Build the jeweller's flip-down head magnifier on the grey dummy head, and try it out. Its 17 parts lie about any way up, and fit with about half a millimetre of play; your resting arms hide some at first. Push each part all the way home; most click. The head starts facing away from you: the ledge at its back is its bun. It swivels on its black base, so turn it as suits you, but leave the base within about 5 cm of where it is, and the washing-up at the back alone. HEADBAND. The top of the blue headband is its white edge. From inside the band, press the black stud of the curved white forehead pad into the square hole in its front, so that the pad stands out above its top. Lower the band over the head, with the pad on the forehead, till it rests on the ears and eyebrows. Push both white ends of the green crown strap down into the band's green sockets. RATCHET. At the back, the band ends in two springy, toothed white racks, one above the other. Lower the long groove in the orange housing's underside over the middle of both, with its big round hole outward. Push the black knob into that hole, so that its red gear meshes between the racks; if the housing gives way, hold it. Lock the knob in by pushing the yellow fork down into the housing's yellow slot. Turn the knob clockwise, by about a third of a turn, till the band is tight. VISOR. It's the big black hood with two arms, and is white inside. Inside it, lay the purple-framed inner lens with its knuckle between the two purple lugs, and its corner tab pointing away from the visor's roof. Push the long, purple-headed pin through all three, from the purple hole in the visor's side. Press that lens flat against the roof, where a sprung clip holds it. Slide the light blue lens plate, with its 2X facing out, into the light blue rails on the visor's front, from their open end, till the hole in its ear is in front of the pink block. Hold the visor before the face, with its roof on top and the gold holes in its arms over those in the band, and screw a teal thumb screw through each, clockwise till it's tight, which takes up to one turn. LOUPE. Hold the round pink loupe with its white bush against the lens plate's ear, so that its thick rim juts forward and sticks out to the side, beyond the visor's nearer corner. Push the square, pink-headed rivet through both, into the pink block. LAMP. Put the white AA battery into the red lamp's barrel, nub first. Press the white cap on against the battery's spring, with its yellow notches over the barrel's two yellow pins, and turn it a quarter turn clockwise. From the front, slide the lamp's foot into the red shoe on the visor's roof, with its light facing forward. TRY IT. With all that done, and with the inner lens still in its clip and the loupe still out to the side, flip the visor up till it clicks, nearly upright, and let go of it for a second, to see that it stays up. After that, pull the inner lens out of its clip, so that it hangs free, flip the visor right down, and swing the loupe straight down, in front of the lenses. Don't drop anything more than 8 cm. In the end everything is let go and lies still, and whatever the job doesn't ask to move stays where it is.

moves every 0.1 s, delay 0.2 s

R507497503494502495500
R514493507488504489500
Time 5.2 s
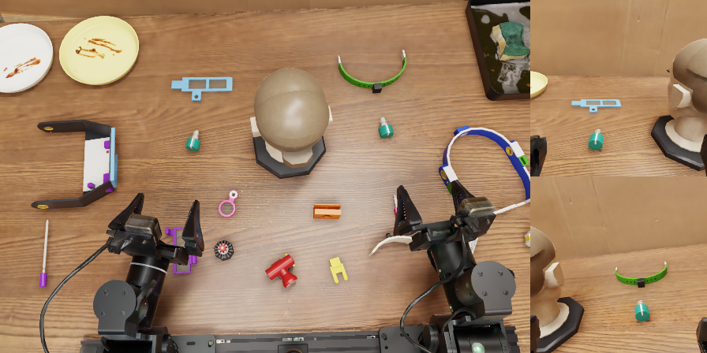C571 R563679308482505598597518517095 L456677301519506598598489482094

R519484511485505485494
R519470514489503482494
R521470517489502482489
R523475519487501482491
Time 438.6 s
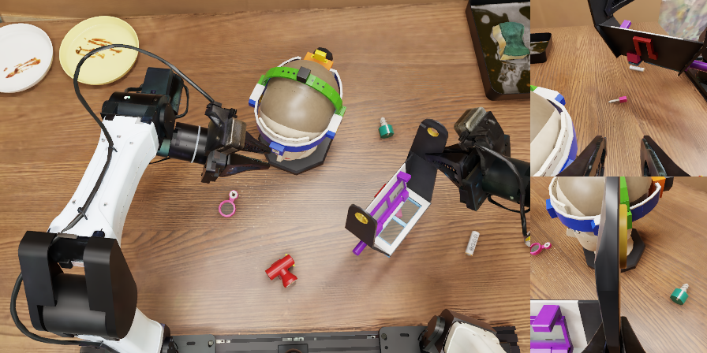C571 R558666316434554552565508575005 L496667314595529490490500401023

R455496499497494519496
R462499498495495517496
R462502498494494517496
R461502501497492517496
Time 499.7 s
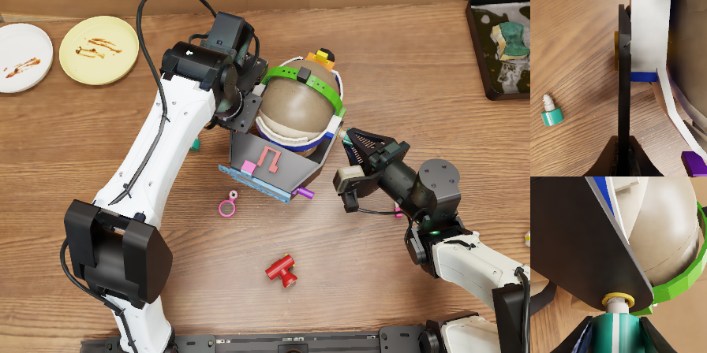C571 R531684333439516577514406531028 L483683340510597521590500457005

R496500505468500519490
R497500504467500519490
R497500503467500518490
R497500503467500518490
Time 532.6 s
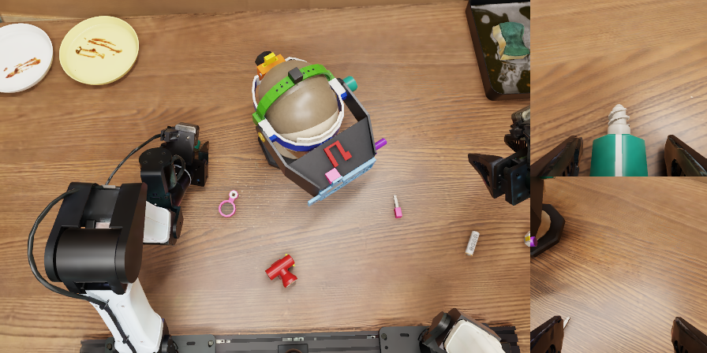C571 R586670320465564568589500545065 L457721346518550585598500479051

L500501498
L500501498
L500501498
L500501498
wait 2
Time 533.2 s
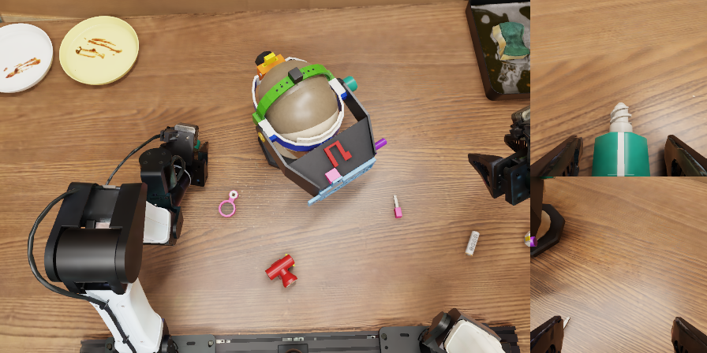C571 R586670320465564568589500545065 L456721345517550585598500480051

hold
hold
L500500500500500500460
L500499500501500500460
L500499500500500500469
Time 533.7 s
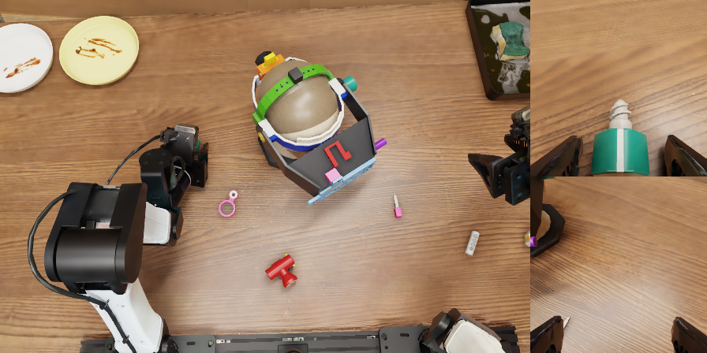C571 R586670320465564568589500545065 L456721345517550585598499480041

L500499501500500500473
L500499501501500500473
L500499501501500500473
hold
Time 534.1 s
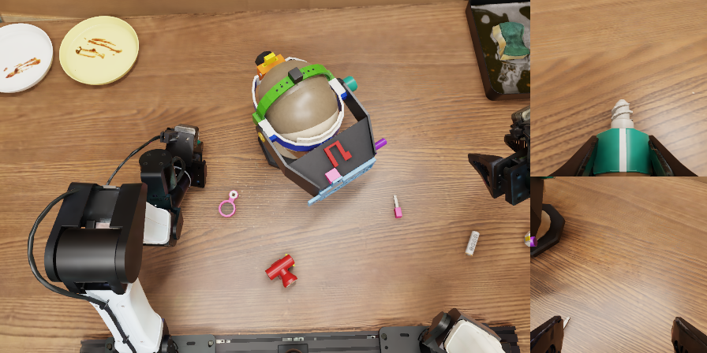C571 R586670320465564568589500545065 L456721345517550585598499480028

hold
hold
hold
hold
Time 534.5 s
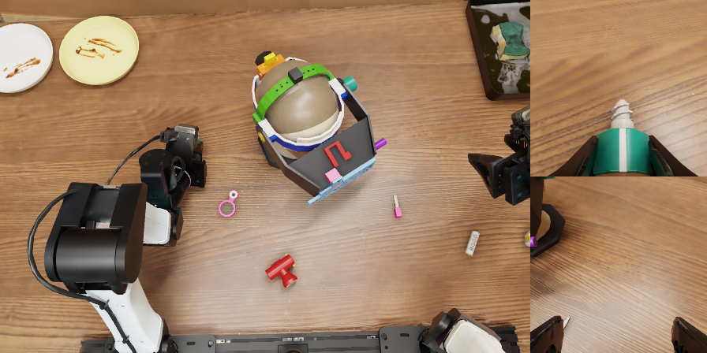C571 R586670320465564568589500545065 L456721345517550585598500480028

hold
hold
L503486500497502500490
L507471500495505500490
L512465503492510498490
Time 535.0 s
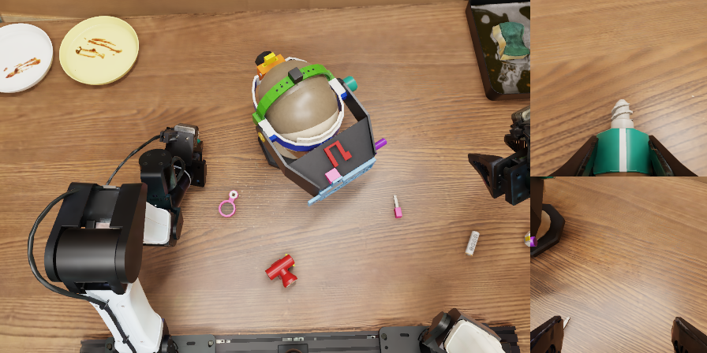C571 R586670320465564568589500545065 L456721345517551585598499480028

L516464509493515496490
L520463511495519494490
L522465505495521492490
L521464500494520490490
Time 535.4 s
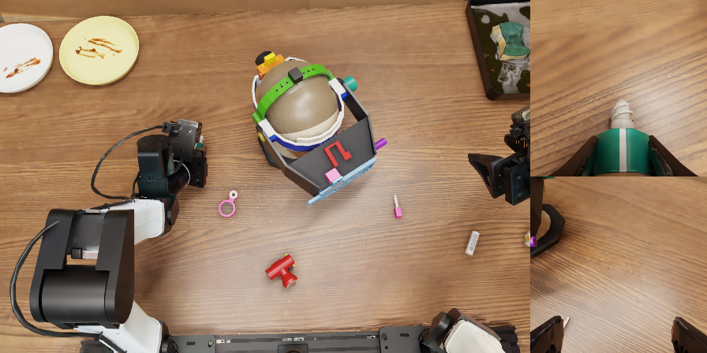C571 R586670320465564568589500545065 L460719342525566571596493473028

L520462497494520488490
L520459496496519486490
L520457494497519484490
L519456491497518482490
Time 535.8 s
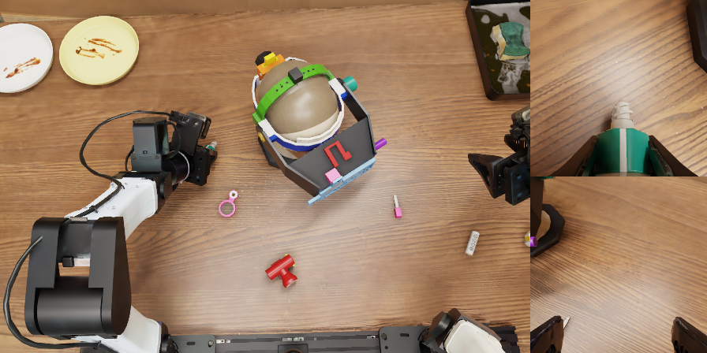C571 R586670320465564568589500545065 L466716337542575551589477460028

L519455490497517480490
L518454491497515478490
L518454491497514477490
L516456492497512475490
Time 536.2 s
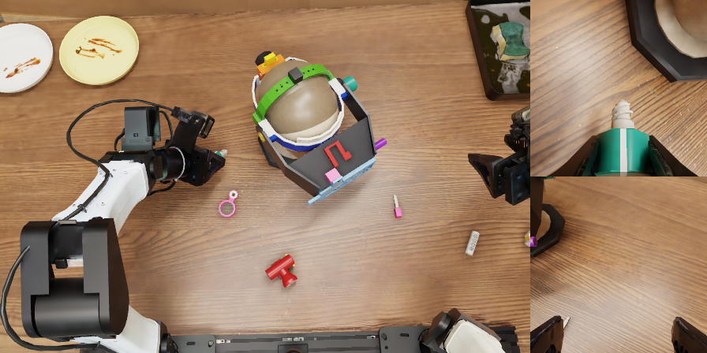C571 R586670320465564568589500545065 L471709330561573531577456453028

L515460492497511474490
L512463494496508472490
L511464496496506471490
L509465501497504470490
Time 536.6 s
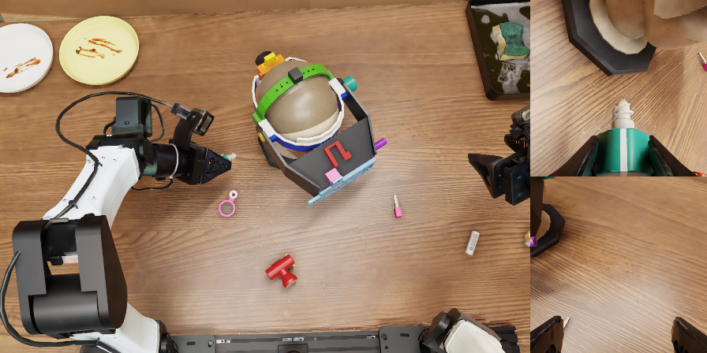C571 R586670320465564568589500545065 L476700325577561516561436453028

L507466504497502470490
L516461507499500474490
L524454509501499478490
L519460506500499484490
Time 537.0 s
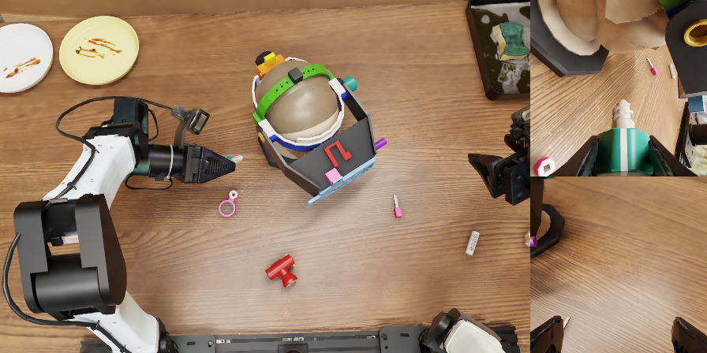C571 R586670320465564568589500545065 L479695323590542508541419458028

L514468496496500488490
L506477495497500492490
L503482496499500494490
L503483496501501494490
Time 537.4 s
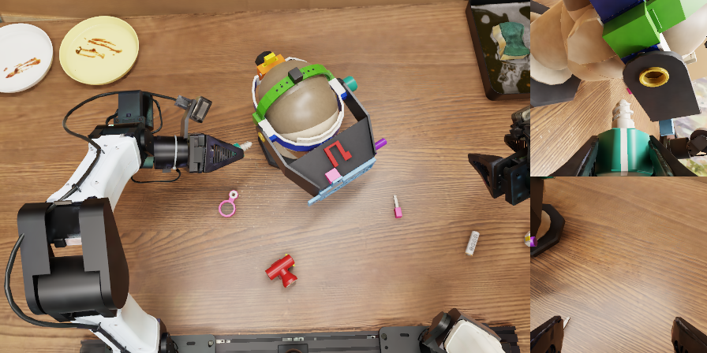C571 R586670320465564568589500545065 L483688326594532510533415458028

L503483496502501495490
L502486496502501496490
L501491497501500497490
L501497498
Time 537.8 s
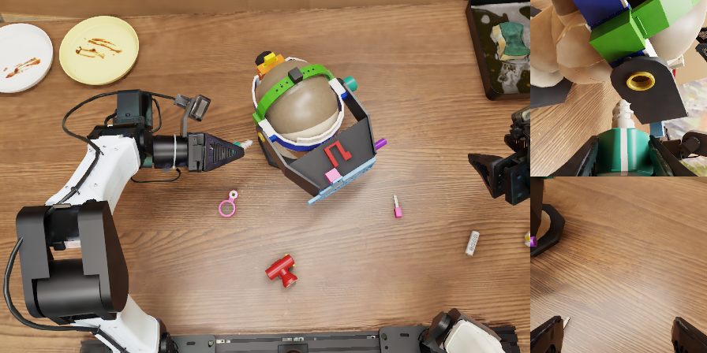C571 R586670320465564568589500545065 L483686326595528510530414459028

hold
hold
hold
hold
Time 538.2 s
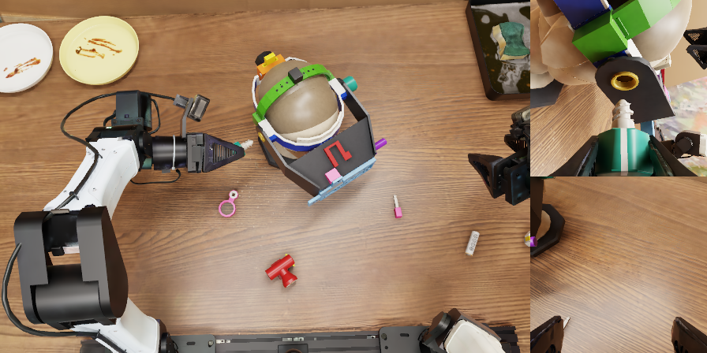C571 R586670320465564568589500545065 L484684325596526510528413459028

hold
hold
hold
L502499501
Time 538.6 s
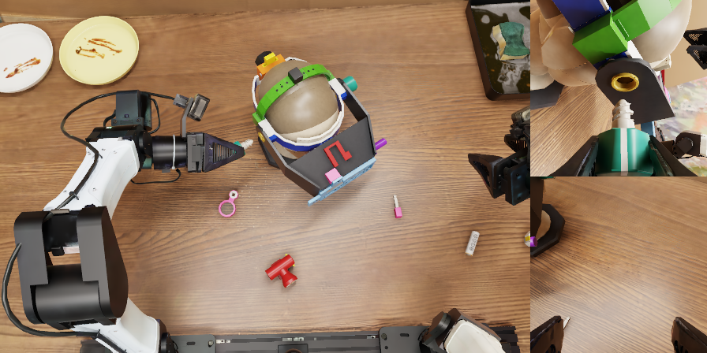C571 R586670320465564568589500545065 L484684325596526510528413459028

L505498502
L506498502
L506500502
L506501503497500501490
L504502502497500501490
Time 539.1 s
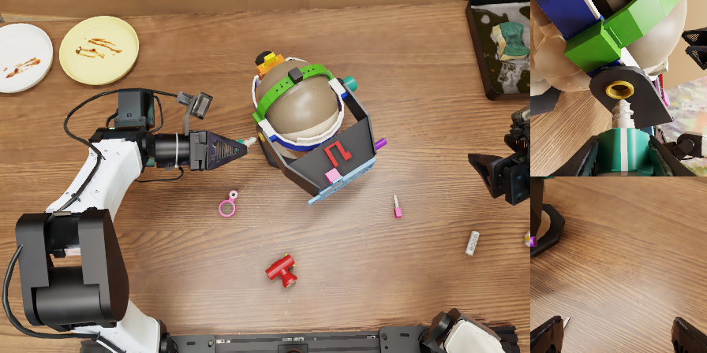C571 R586670320465564568589500545065 L485683326596525511527414457028

L502502503
L500502504
L500502504
L500502503
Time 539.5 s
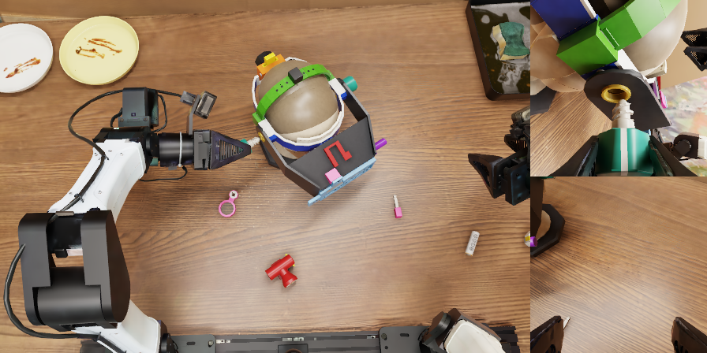C571 R586670320465564568589500545065 L487683326596525509527413459028

L499502503
L499502503
L499502503
L499502503
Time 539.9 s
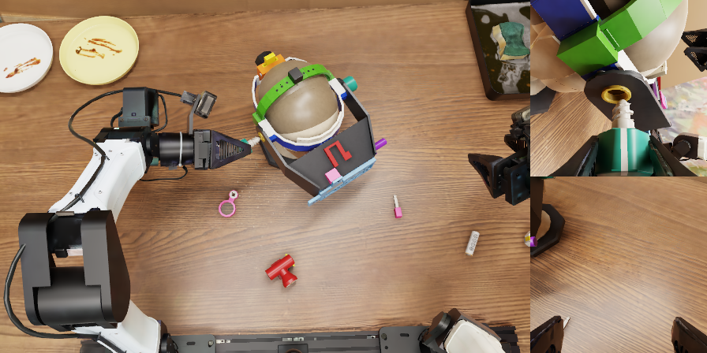C571 R586670320465564568589500545065 L487683326596525509527413459028

L499501503
L500501503
L500501502
hold
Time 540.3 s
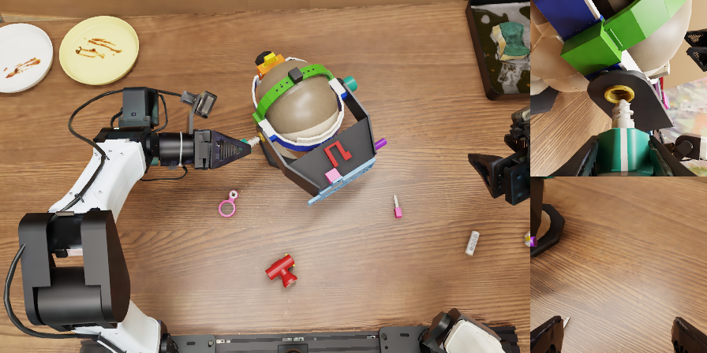C571 R586670320465564568589500545065 L487683326596526510528413459028

hold
hold
hold
hold
hold
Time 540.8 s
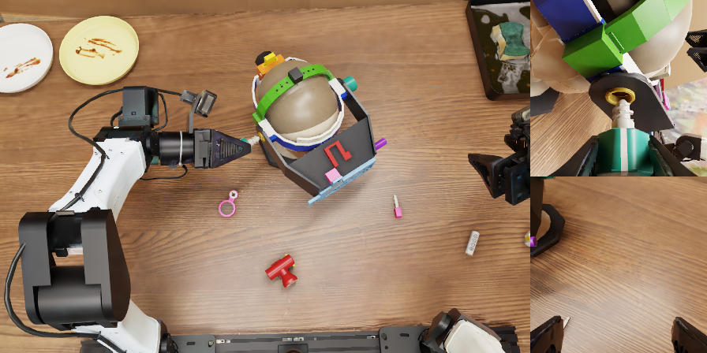C571 R586670320465564568589500545065 L487683326596526510528413459028

hold
L502500501
L504501502502499499490
L504502501
L503503496496500499490
L503502494495500499490
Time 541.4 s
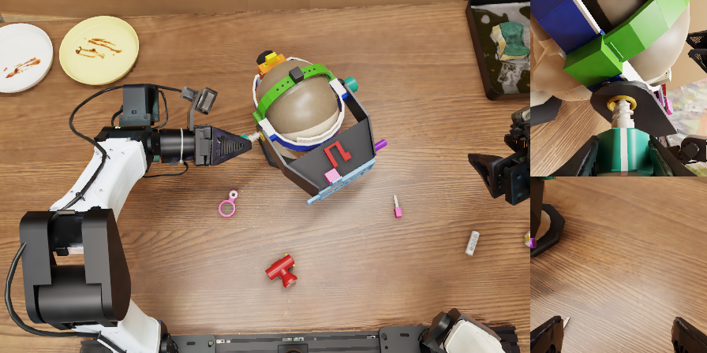C571 R586670320465564568589500545065 L487683328596526511528415455028

L502502494497500499490
L501502495497500499490
L501502494497500499490
L501502494
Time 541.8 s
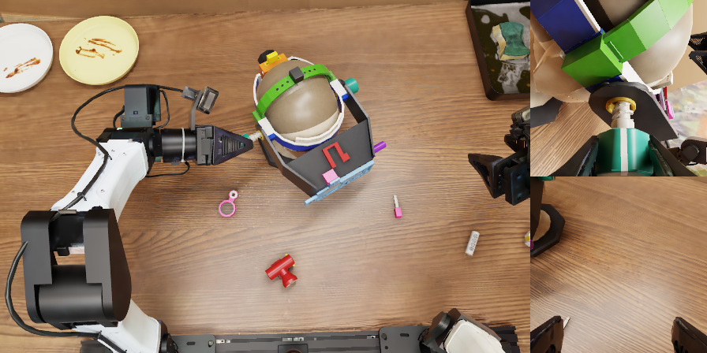C571 R586670320465564568589500545065 L487683328596526511528415456028

L501502495
L501500496
L500498498
L500497498
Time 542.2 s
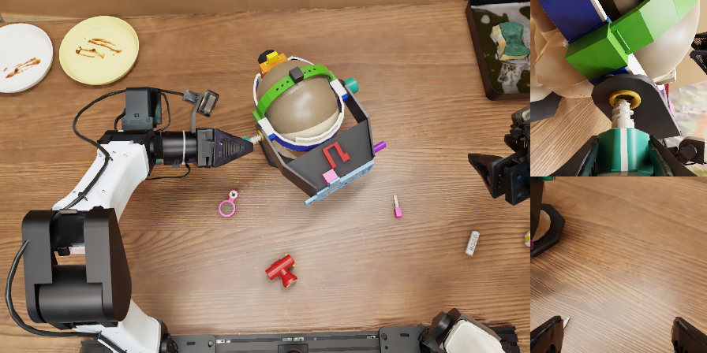C571 R586670320465564568589500545065 L488684327596526511528413459028

L500496499
L500497499
L500497499
L500497499
L500497500
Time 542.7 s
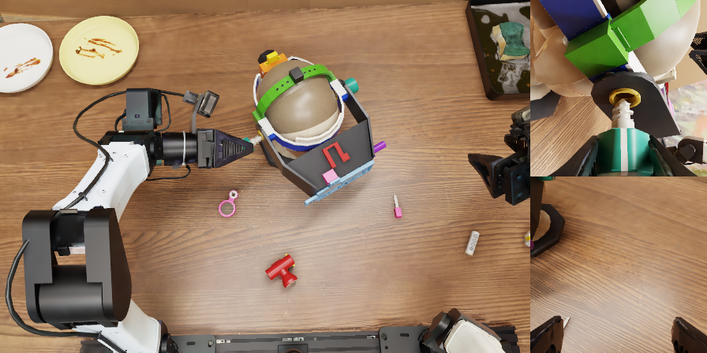C571 R586670320465564568589500545065 L488685327596526511528413459028

hold
hold
hold
hold
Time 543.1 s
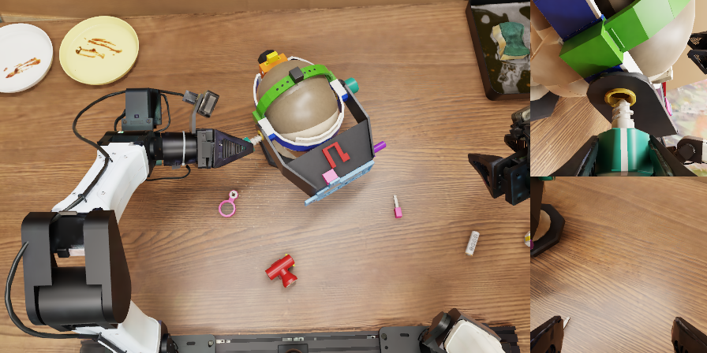C571 R586670320465564568589500545066 L488684327596525511527413458028

L501500502
L502499503
L502499503
L503500503
L502500503
L502500502
hold
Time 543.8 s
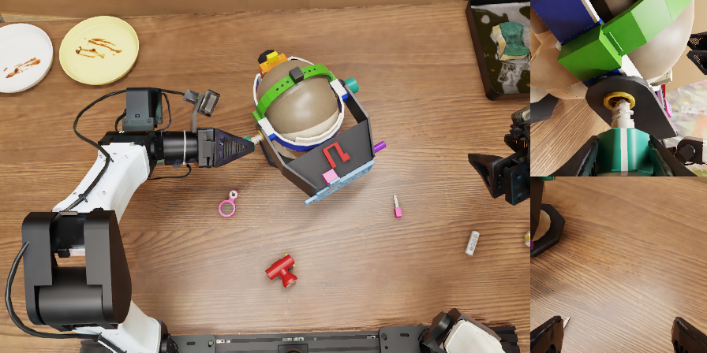C571 R586670320465564568589500545066 L488684327596525511527413458028

hold
hold
hold
hold
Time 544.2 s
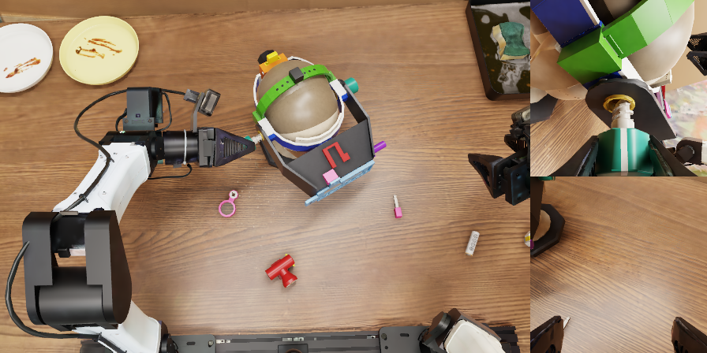C571 R586670320465564568589500545066 L488684327596525511527413458028

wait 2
L500501502
L500501502
L499502502
L499502503
L499502503
L499502503
L499502503
L499502503
L499502503
L499501502
hold
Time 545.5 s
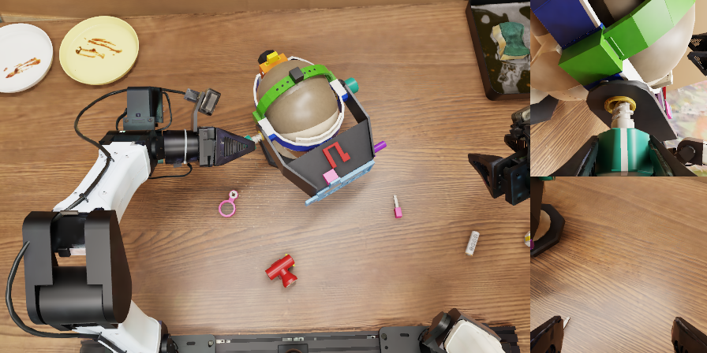C571 R586670320465564568589500545066 L488684328596525511528413458028

hold
hold
hold
hold
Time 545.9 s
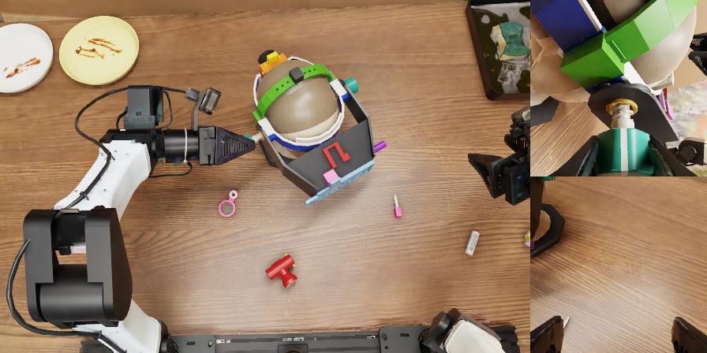C571 R586670320465564568589500545066 L488684328596525511528414458028

hold
L500500500501500499490
L501499501
L505499503
L509499504501500498490
L508500503509500504490
L505502500516499510490
L504501500526499516490
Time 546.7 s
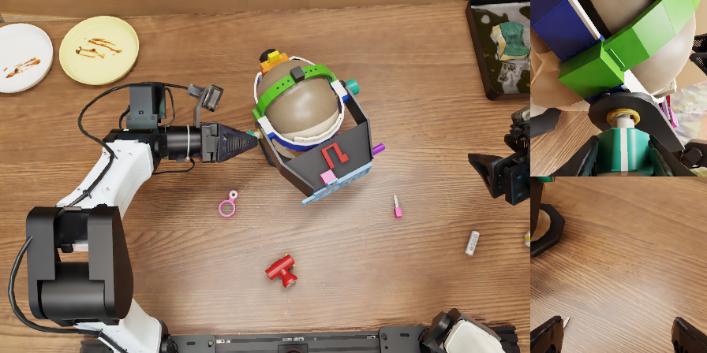C571 R586670320465564568589500545066 L490684330596525512527416454028

L502501499532499520490
L502501500535499522490
L502501500537500523490
L502500501537500523490
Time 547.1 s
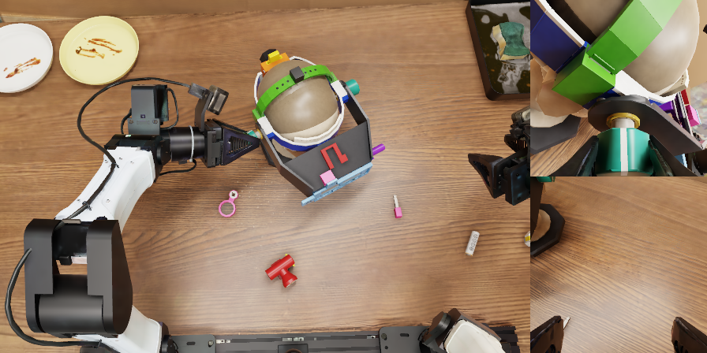C571 R586670320465564568589500545066 L490684330592534518537431438028

L502501501536500523490
L501500500535499522490
L500500500535499522490
L500500500535499522490
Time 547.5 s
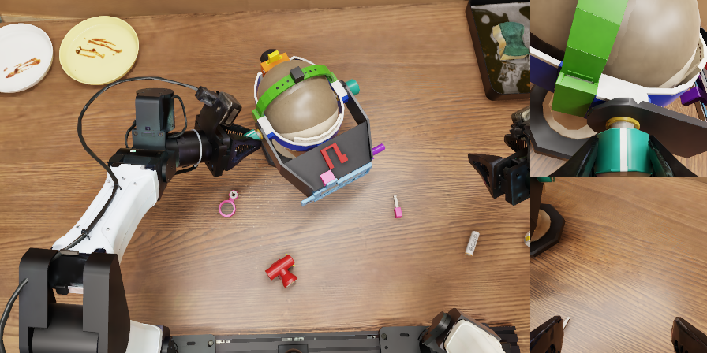C571 R586670320465564568589500545066 L490685331585543530548461421028

L500500500535499522490
L500499500535499522490
L499499501534499522490
L499499501534499522490
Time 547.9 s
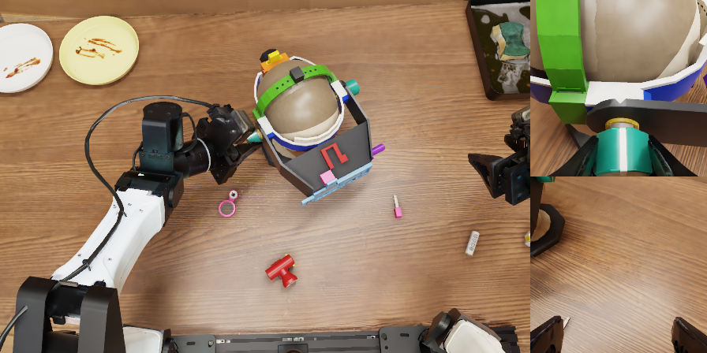C571 R586670320465564568589500545066 L490685332574546549552507415028

L499499500534499522490
L499498500534498522490
L499498500533498522490
L499498500532498522490
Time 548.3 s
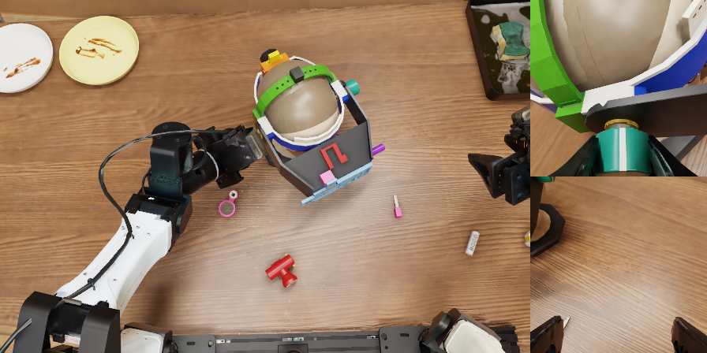C571 R586670320465564568589500545066 L490685332565541564546546424028

L500498500532497522490
L499498500533497522490
L499498500532498522490
L500498500532498522490
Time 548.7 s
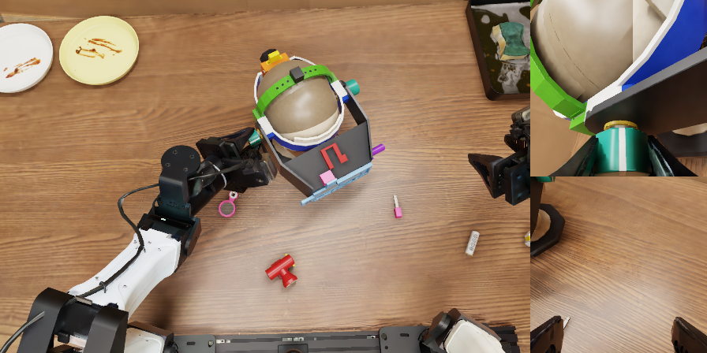C571 R586670320465564568589500545066 L490685333557529577533578446028

L500498500531498521490
L500498500531498521490
L500498499531497521490
L500499499521498516490
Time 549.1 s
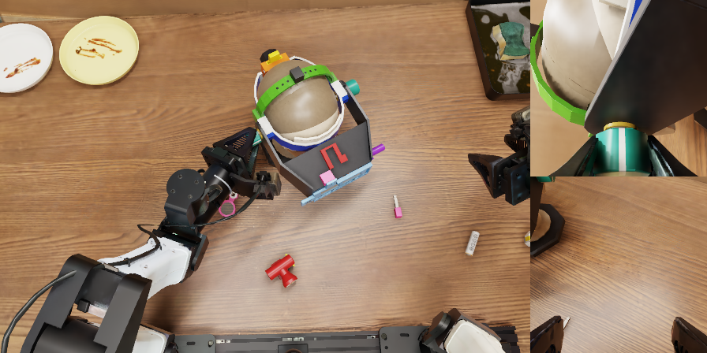C571 R586670320465564568589500545066 L490685333552512584515596478028

L500499499510498510490
L500499498504498505490
L500499498
hold
